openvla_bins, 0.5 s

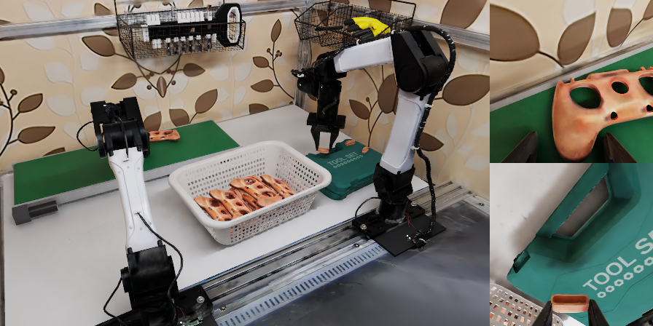R 227 -48 1095, 1 87 50, 96 13 -25, 30. L -342 -65 1222, 1 -10 99, 100 -1 -1, 56. Camera 634, -1 -85 -52

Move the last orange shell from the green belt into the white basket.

139 128 123 127 69 92 0 129 128 128 128 128 128 157
